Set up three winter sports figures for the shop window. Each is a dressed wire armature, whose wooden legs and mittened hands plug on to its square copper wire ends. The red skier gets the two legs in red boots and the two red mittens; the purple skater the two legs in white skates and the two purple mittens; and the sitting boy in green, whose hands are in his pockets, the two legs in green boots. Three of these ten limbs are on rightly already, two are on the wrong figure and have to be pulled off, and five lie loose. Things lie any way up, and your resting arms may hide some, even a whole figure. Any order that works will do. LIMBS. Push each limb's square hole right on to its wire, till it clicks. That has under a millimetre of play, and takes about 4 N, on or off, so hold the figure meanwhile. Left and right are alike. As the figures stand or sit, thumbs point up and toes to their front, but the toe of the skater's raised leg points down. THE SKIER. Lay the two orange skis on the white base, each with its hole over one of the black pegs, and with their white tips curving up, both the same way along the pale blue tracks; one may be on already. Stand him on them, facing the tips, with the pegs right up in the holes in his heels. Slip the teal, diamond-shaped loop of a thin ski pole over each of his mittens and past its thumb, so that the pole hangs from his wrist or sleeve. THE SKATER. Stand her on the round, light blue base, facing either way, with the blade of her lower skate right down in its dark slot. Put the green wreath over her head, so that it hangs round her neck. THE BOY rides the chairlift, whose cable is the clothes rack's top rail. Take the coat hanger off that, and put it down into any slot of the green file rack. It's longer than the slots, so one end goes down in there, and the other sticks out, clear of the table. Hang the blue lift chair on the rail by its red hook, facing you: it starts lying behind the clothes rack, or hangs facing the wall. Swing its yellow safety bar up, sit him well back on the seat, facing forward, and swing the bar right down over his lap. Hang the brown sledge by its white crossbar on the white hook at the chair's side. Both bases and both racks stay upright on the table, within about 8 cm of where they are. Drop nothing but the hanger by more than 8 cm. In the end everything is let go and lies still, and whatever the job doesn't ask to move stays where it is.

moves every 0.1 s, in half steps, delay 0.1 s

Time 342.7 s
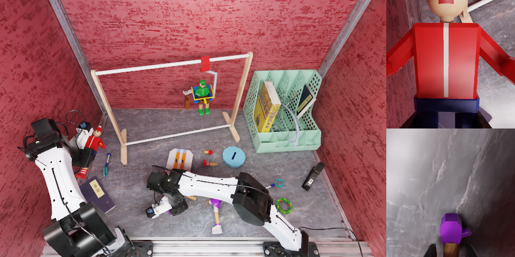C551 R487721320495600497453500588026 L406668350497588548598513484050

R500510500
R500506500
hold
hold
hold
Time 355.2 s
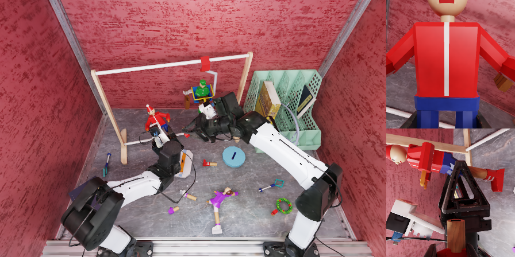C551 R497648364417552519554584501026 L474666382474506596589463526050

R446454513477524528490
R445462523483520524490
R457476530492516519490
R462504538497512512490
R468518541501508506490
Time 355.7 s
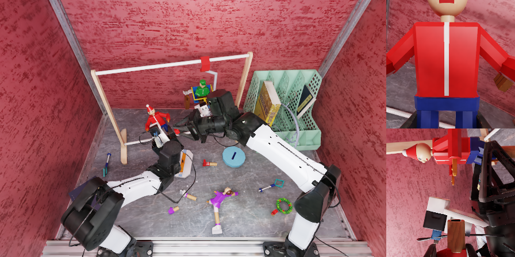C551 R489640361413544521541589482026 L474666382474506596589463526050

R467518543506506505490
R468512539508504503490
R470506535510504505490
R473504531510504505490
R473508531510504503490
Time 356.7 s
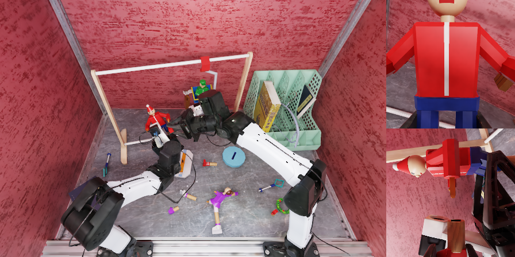C551 R484644365413545521541589479026 L474666382474506596589463526050

R487504525510504503490
R488508523508502503490
R488508521508502503490
R492504515506502503490
R497498510
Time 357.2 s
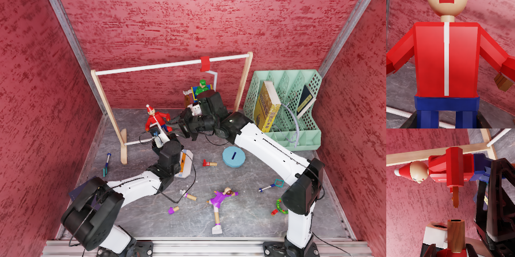C551 R482644368413543523539590480026 L474666382474506596589463526050

R500496502
hold
R502502498
R502504498
R504506498
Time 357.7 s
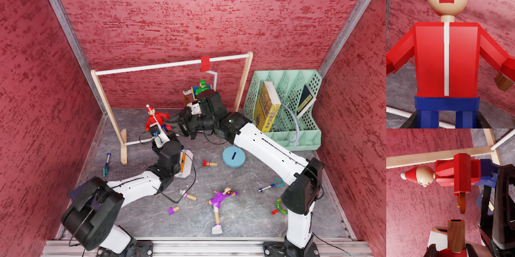C551 R482644369412542525538591482026 L474666382474506596589463526050

R502504498
R502504498
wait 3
R504502498
R504504498498498498490
R504504498
hold
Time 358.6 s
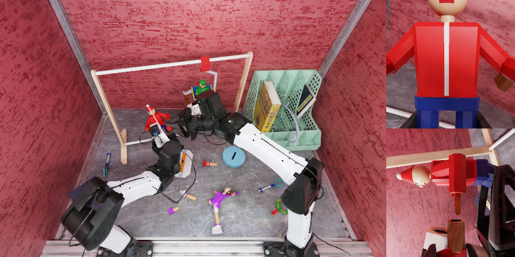C551 R482645369413542524539590482026 L474666382474506596589463526050

hold
hold
R502500504
R499500510
R498500516
R498500518
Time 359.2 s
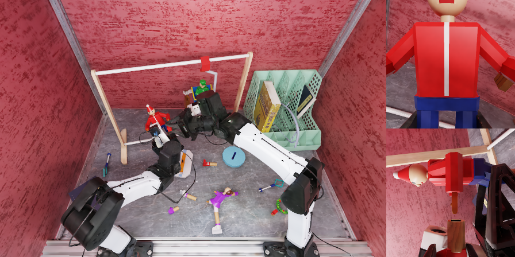C551 R482645368413543524540590482026 L474666382474506596589463526050

R498504516
R499504510
R497500508
R497498508
R497498508
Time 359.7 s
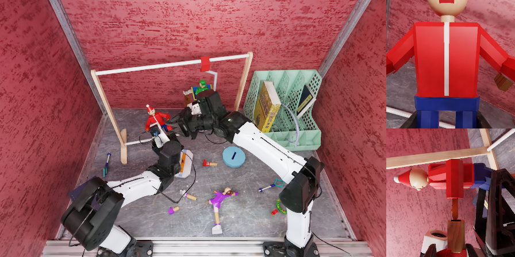C551 R482645370413543524540590482026 L474666382474506596589463526050

R499502506
R502504504
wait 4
R497502508
R497504514
R499508528500504498490 L502496498
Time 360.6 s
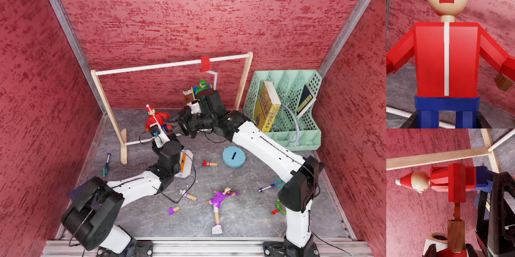C551 R482645371413543523539590482026 L474666382474506596589463526050

R500512538502506498490 L504494496502502498490
R504512539502508496490 L507490495504502496490
R508514541504512496490 L509484493507504495490
R514514542504514496490 L511478491507504495490
R517516546507518495490 L511474491509504493490
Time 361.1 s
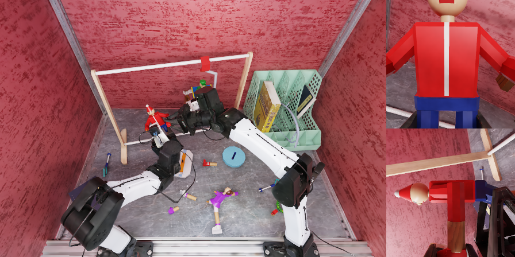C551 R481647375413543523540590481026 L474666382473506596589464527050

R517516546507516495490 L509474489509502493490
R517516546507516495490 L509474491509502493490
R512512535504514496490 L507478493507502495490
R511506527504510498490 L507482495507502495490
R508504521502508498490 L507484495506502497490
R507502515502508498490 L504486496504502496490
R507502513502506498490 L504486496504502496490
R505498509 L504490498
R504496502502504500490 L502492498502502498490
R502494498500502500490 L502494500
R503494494 L502496500
R502494496 L504496498
R502494496 L504496498
R502494496 L504496498
R502494496 L504496498
R502494496 L504496498
R502494496 L504496498
R502494496 L502496498
R504494496 L502496500
R504494498 L502494500
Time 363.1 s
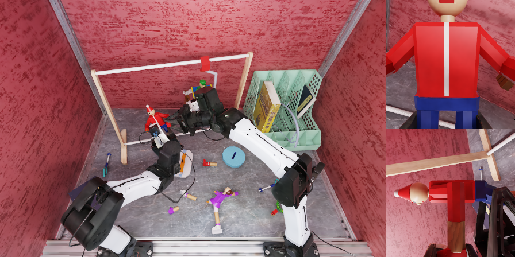C551 R481647375413544523540590481026 L474667382474507596589464527050

R504494498 L502494500
R504494500 L502494500
R502494500 L500494500
R502494500 L498494500
R500496500 L496496500
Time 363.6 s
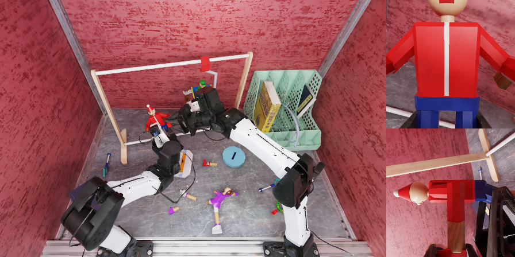C551 R481647375413544524540590481026 L474666382475506597590464525050

R500496500 L498498500
R500496500 L498498498
L498498498
L496498500
R503500510502504502490 L496494498
R506504521504508502490 L498490496502498498490
R509510531504512500490 L503484494504498496490
R510514539504514498490 L501480492507498495490
R515520550505518494490 L503474490509498493490
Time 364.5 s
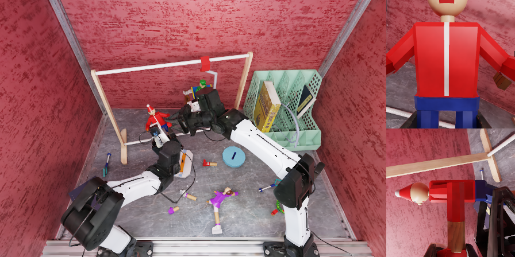C551 R481647375413543524539590481026 L474666382475506597590463525050

R520524562507522493490 L505468488511500491490
R520524560507520493490 L505468488511500491490
R520524560507520495490 L505468490511500491490
R515518548507516495490 L503476492509500495490
R512514537504512496490 L503480494507500495490
R509512531504510496490 L501484494504500496490
R507508525504508498490 L500488496
R506508523504508498490 L500488496504498498490
R504506519502506498490 L498490498
R503504512502504498490 L498494498502498500490
R501502508502502500490 L498496500
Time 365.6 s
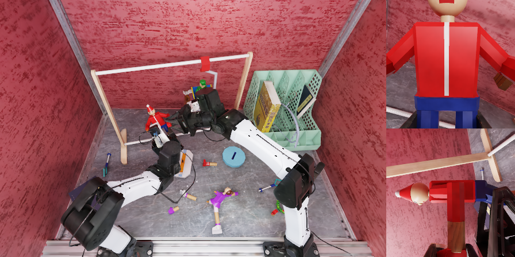C551 R481647375413543524539590481026 L474666382475506597589463526050

R500500502 L496498502500498500490
R500498502
hold
hold
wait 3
R500500502500500500514
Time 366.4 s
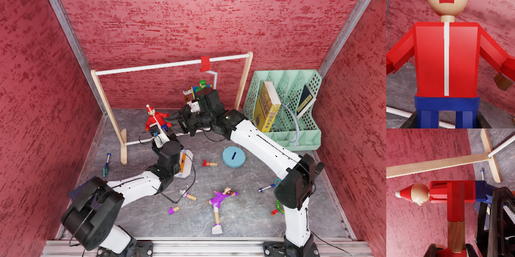C551 R481647375413542525539590481026 L474666382475506597589463526050

R500500502500500500511
R500500502500500500510
hold
R498498496
R498498496
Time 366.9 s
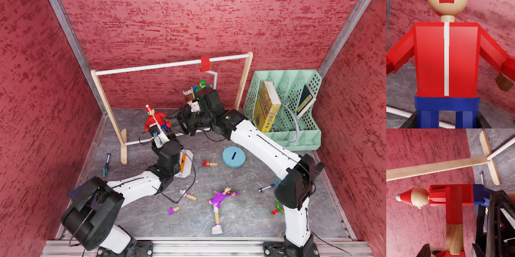C551 R482647375414543527539590481037 L474666382474506596589463527050

R498498496
R498498496
R498498496
hold
hold
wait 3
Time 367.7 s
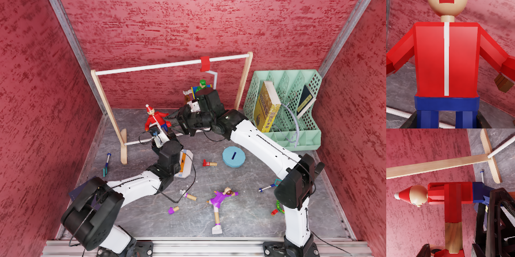C551 R481647375413543526539590481037 L474666382474506596589463526050

hold
R519490496
R539482490
R569468477502498498500
R592460465
R588472447511484491500 L509498487496506504490
R575492435518472484500 L517494476493512505490
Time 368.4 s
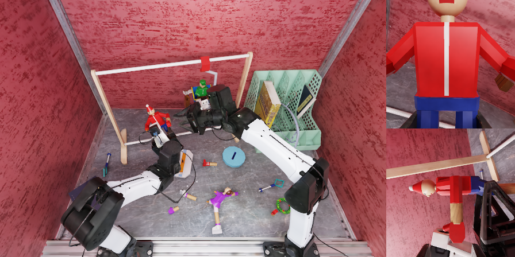C551 R492640373413541527538591482037 L474666382474506596589464527050

R557522434523462476500 L522488444489524511490
R547546436525458472500 L525486418484534514490
R546554442525458470507 L524506402480540522490
R548550445529458473507 L522530400473542527490
R550540447531458475507 L530558409470544533490
